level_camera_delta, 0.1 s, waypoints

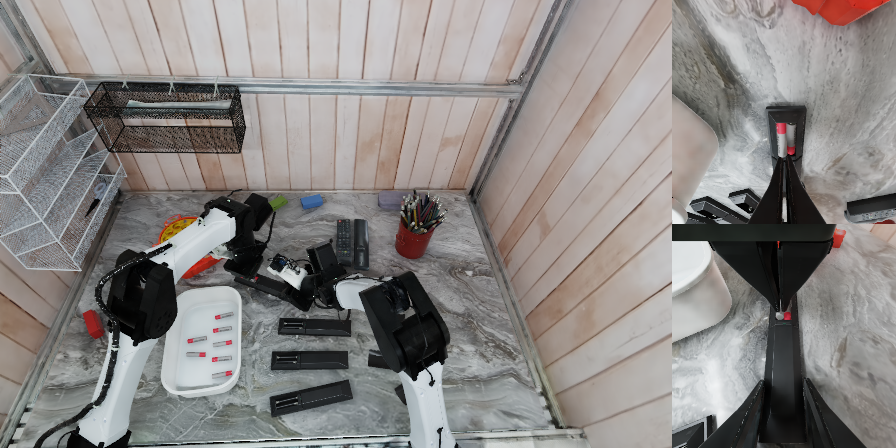R -104 859 490, -71 64 29, 37 -1 93, 40. L -191 839 521, 2 100 1, 39 -2 92, 4. Camera 879, 3 77 64, 100 -3 0

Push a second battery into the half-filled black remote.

R499499500500500501488 L498508499503499501501
